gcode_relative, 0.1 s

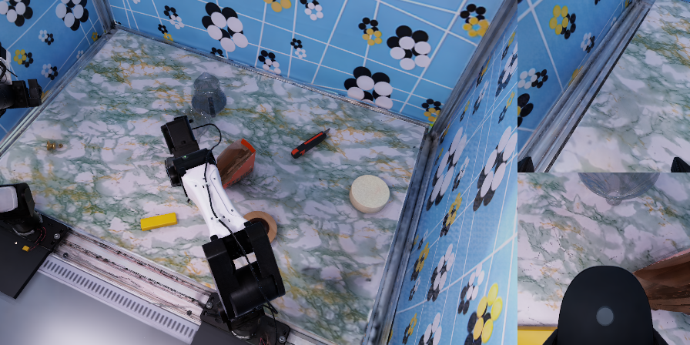R 249 -57 158, 45 34 -83, 62 -79 1, 53. L 260 454 190, 66 38 -65, 49 -87 -1, 93. Camera -190 -422 1011, 49 21 -85, 40 -92 0

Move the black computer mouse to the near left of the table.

T1 G91 G1 X0.1 Y15.4 Z0.0 A-0.1 B-0.1 C0.5 S46.2
